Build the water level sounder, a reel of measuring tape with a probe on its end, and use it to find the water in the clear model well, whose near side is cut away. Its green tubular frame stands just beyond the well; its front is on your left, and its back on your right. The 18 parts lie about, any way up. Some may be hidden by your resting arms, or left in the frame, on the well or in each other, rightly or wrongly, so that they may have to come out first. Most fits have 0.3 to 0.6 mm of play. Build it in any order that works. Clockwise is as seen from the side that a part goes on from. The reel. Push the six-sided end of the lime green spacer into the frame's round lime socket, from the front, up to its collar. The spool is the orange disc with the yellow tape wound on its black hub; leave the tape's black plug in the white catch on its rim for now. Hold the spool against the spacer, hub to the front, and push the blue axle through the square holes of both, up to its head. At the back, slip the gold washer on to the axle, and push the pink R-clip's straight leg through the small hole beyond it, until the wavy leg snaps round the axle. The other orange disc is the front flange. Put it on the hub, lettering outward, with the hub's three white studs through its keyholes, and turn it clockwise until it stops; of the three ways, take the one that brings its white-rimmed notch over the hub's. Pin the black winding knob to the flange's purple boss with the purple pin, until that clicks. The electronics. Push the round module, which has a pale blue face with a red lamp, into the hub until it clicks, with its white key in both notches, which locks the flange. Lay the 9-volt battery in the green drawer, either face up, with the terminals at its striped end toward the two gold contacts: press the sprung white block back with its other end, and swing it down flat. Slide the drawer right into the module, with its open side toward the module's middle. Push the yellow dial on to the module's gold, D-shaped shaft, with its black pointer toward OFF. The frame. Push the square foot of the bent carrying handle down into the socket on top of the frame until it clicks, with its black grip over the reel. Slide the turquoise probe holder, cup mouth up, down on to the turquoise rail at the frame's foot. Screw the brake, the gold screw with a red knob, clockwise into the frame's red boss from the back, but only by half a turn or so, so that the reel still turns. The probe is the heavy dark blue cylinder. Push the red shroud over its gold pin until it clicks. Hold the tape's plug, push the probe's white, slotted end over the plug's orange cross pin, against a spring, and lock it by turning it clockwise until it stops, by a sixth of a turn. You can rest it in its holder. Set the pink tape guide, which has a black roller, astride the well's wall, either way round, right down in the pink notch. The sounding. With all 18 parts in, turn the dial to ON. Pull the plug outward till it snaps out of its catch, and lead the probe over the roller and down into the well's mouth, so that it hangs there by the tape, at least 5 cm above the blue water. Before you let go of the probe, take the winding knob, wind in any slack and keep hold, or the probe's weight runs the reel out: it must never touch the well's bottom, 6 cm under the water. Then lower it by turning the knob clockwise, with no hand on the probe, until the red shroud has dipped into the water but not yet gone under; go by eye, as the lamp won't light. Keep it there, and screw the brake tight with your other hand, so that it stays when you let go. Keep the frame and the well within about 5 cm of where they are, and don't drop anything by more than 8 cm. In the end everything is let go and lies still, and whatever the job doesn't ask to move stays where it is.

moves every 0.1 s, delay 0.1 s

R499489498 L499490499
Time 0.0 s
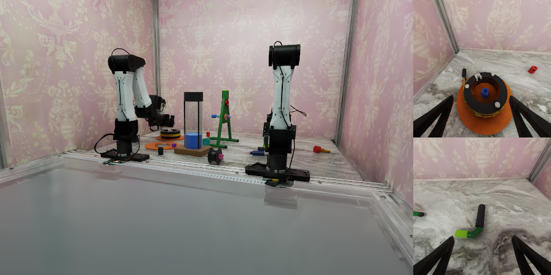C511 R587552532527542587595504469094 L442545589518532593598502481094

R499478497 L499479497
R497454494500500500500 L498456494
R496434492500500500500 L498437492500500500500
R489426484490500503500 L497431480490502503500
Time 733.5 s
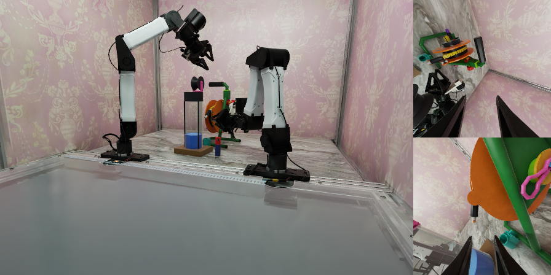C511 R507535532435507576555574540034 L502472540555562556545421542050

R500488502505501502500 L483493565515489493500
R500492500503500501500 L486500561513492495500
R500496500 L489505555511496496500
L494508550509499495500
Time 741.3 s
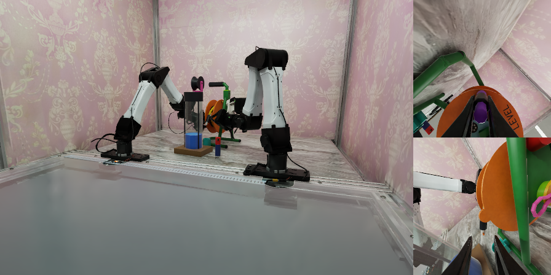C511 R507535534437506577567555550034 L510548583592536487536430562022

R499521503501501489500 L502487508
R499519502499501492500 L501490506
R500517502498501494500 L500492505
R500512501498501496500 L499494504
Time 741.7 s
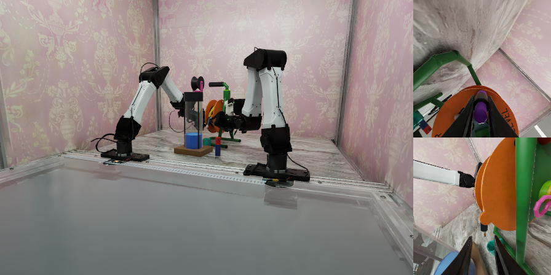C511 R507537535438509578571548551034 L511546585592536487536430562022

R500511501498501497500 L500494504
R500511500498501498500 L500494504
R499511500 L500494504
R500510500 L500494503
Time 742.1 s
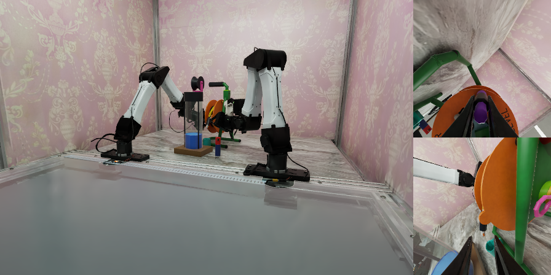C511 R507538535438510578572546551034 L511546585592536487536430562022

R500506500 L500495502
L500496501
L499497501
L500497501
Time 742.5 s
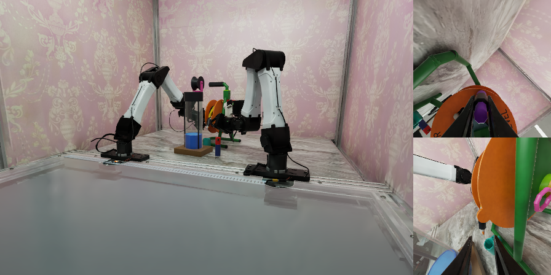C511 R507540535439512578573546550034 L511545585593535487536429561022

L500497501
L500497501
L500497501
L500498500
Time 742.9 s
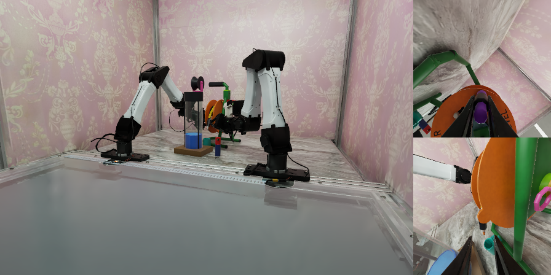C511 R507540535439512578573546550034 L511545585593535487535429561022

hold
hold
hold
hold
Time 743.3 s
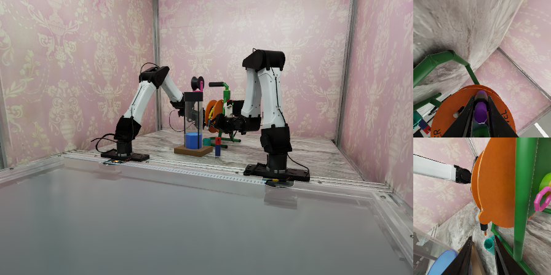C511 R507540535439512578573546550034 L511544585593534487535428560022

hold
R496500504497500503495
R493500508494499506495
R490499512493499507500
R489501514493499506500
R492504509494499504500
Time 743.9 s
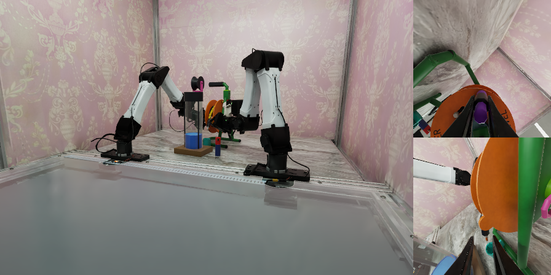C511 R505539537438511578571550549030 L511544585593534487535428560022

R492506508494499503500
R494506507495500502500
R493504508496500501500
R494503507497500501500
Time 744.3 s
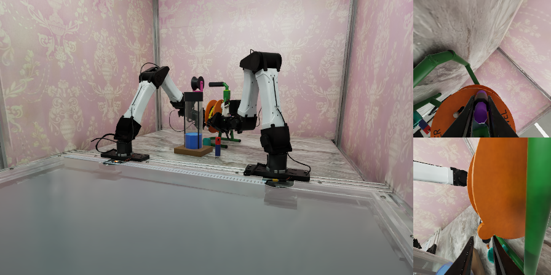C511 R503540540438512577570553548030 L511544585593534487535428560022

R495504507497500501500
R495504507497500501500
R495504508497501501500
R496503506
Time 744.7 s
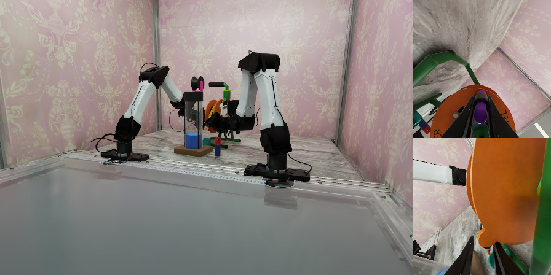C511 R501540542437512577569553549030 L511544585593534487535428560022

R498502505
R500501504
R500501504
R500501504
R501501503
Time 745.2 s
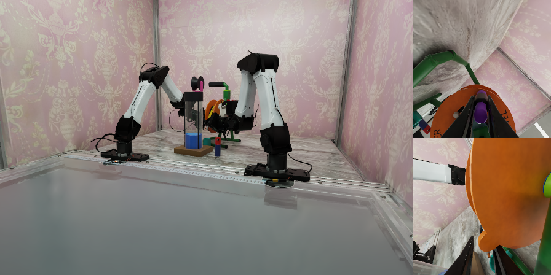C511 R500541542437512577569553548030 L511544585593534487535428560022

R501501503
R501500503
R501500502
R501499502
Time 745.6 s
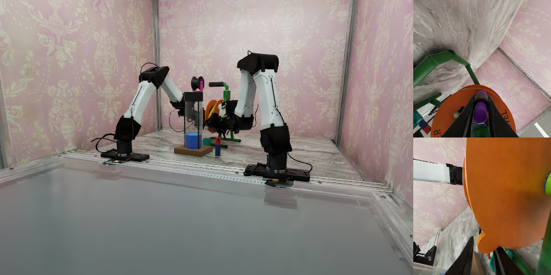C511 R500541542437514577569555547030 L511544585593534487535428561022

hold
hold
R500499500501500500470
R500499500501500500470
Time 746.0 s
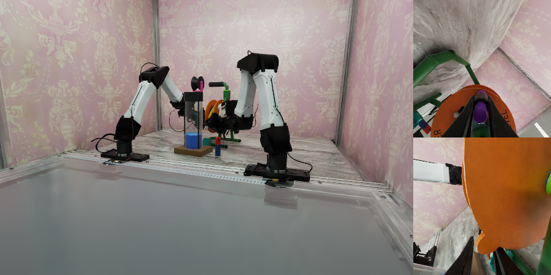C511 R500541543437514577569555547023 L511545585593534487535429561022

R500499499501499500485
R500499499501499500485
R500499499501499500485
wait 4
R498497498501498500490
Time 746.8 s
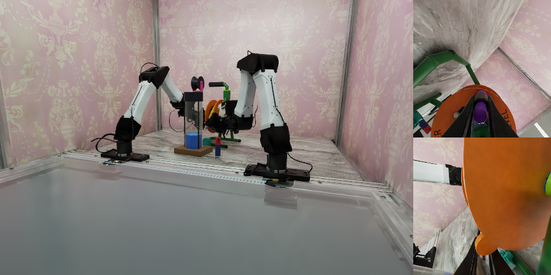C511 R499541543437513577569555547016 L511545585593534487535429561022

R496495497502498500490 L500499501
R494493496502497501490 L500499502
R492492495503496501490 L500499504501499500490
R492490494504495501490 L500500505
R491488494504495501490 L500500507502498501490
R491488494504495501490 L500500508503498501490
R490487493505494501490 L500500509503497501490
R489486492505494501490 L499500510503497501490
R488485492506493502490 L499500511504497501490
R488485492506493502490 L499500510504497501490
R488485492506493501490 L499500510504497501490
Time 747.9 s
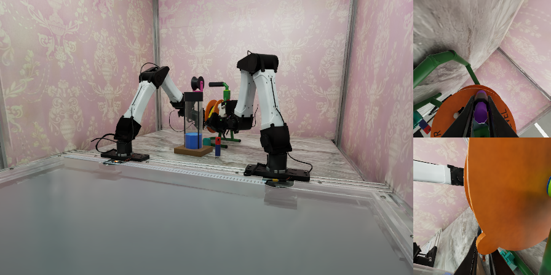C511 R499541543437512576568555548016 L511545585593534487535429561022

R492488492504496501490 L500500508503498501490
R494491492502499500490 L500499505502499500490
R497492492500501500490 L500499502501500500490
R499494492499503499490 L500499500500500500490
R499494491
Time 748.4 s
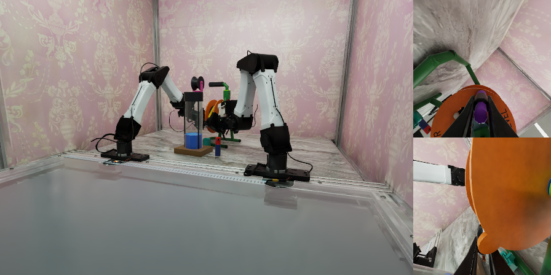C511 R499540543437512577569555547016 L511545585593535487535429561022

R499494492
R499495493
R499496493
R499496493
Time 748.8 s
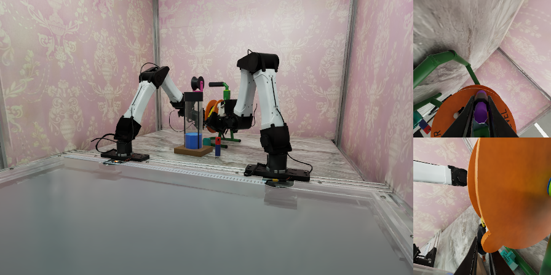C511 R499540542438513578570554546016 L511545585593535487535429561022

R498496493
R499497494
R500499497
hold
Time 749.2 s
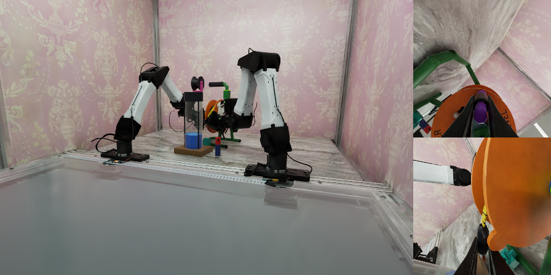C511 R498539541438513577570554547016 L511545585593534487535429561022

hold
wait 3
L501499501500500500526
L501499501500500500526
L501499501500500500521
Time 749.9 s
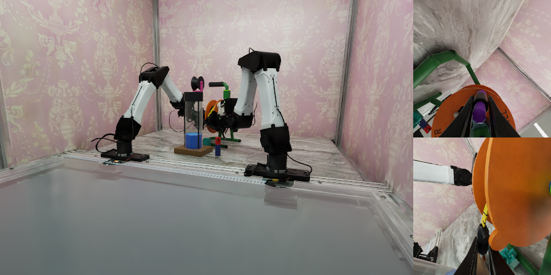C511 R499539540438513577570554547016 L511545585593534487535429561046

hold
hold
hold
hold
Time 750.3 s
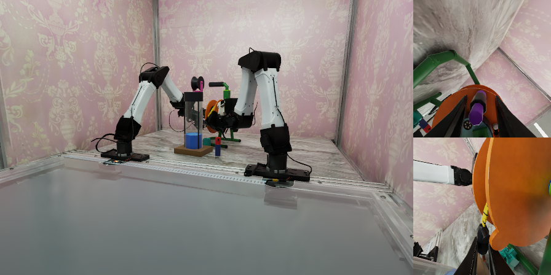C511 R499539540438513577570554547016 L511544585593534487535429561046

hold
L490498501
L480495502
L471488503502500500500
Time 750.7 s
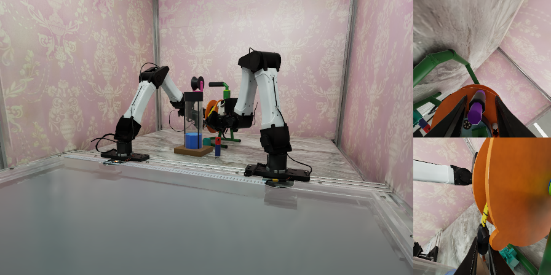C511 R499539540438513577570554547016 L510544585593534486535429561046

L464480504504501500500
L469468499511502499500
L477459492517504500500
L482447484525505500500
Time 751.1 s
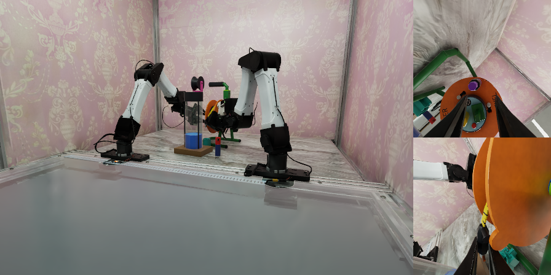C511 R499539540438513577570554547016 L500537588593535490534426558046

L482440481530506501500
L479440478533505502500
L476445477534504504500
L473451475534503505500
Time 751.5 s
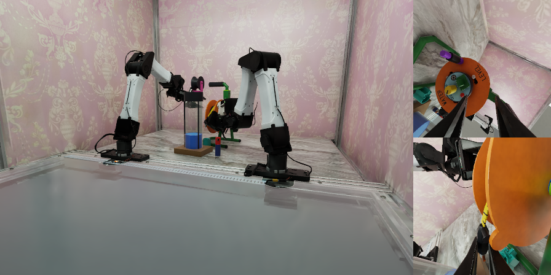C511 R499539540438513577570554547016 L496514581594534494534412532046

L471455473535503507500
L470459469535503508500
L469461466535503509500
L477466460537506510500
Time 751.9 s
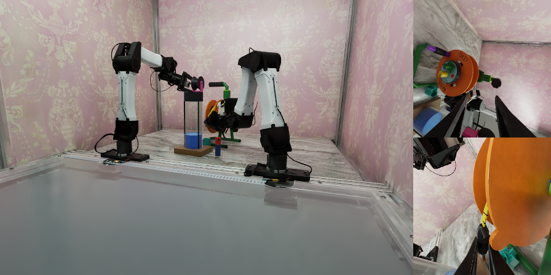C511 R499539540438513577570554547016 L487494570593536503536407498046

L486470456539510512500
L508481454539516516500
L528491452538522519500
L535500450538525520500
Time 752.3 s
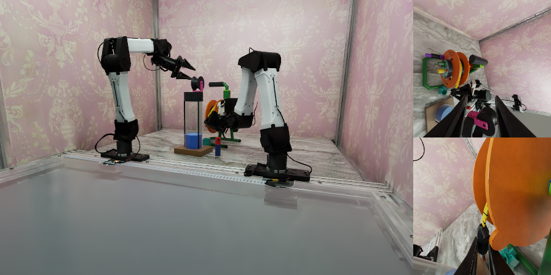C511 R499539540438513577570554547016 L485479553591541506539418458046

L532505452538525521500
L524506453539525520500
L520504453541526519500
L513505453543527517500
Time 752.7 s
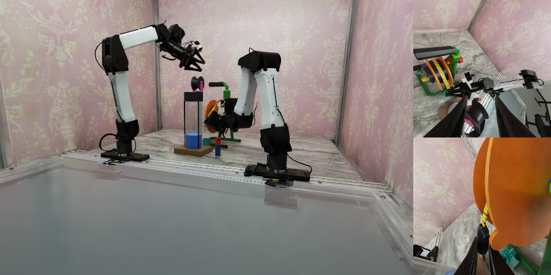C511 R499539540438513577570554547016 L496472531586551496528447420046

L508507454543527517500
L504512459544528516500
L503516463545528516500
L508539474544529519500
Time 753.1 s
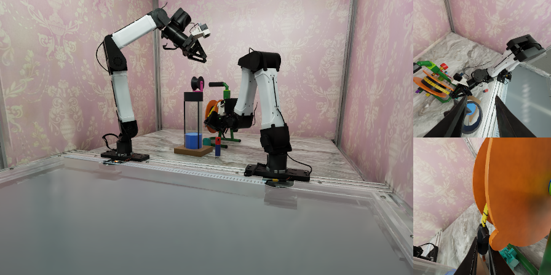C511 R499539540438513577570554547016 L498468509578561491500486401046

L516557482544529521500
L519570490543528522500
L520573491542529522500
L518568490542530520500
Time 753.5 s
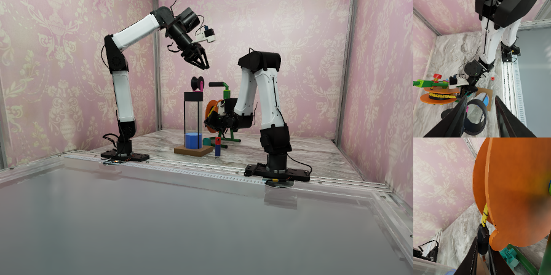C511 R499539540438513577570554547016 L499481497563577492465519408046

L517561489542532517500
L514559487542535516500
L512558486542536515500
L509556486542538515500
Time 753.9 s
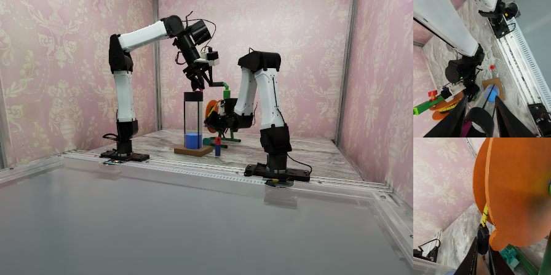C511 R499539540438513577570554547016 L500499488547588501431537438046

L507554486541538514500
L508554489541539515500
L510555491541539516500
L516563496540538519500
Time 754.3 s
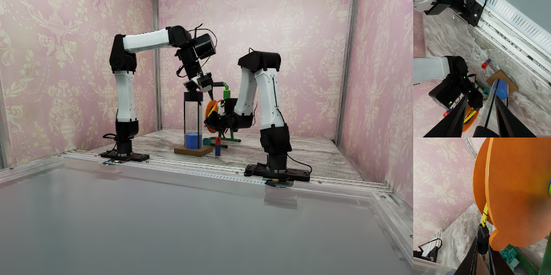C511 R498539540438513577570554547016 L499514479537592515409539486046

L520569500539538522500
L520571506537535523500
L517569508534534523500
L512555513525524516500
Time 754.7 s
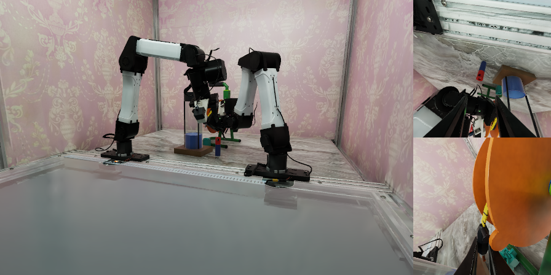C511 R498539540438513577570554547016 L503533476526591532406516530046

L510543517517515509500
L507526516512508504500
L505517513510505503500
L502514512509503503500
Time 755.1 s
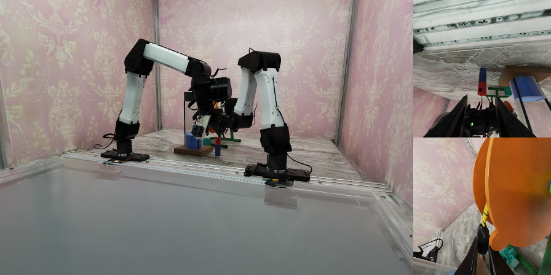C511 R498539540438513577570554547016 L506543477525589537412505546046

L499514512509502504500
L497514513508501504500
L496515513508500505500
L496513511507500505500
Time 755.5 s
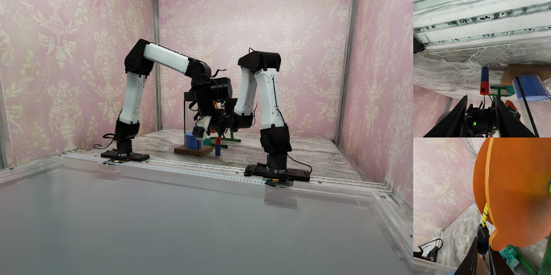C511 R498539540438513577570554547016 L507544478526588539413505548046

L498508507505500503500
L498503504503500501500
L499499502
L499499500
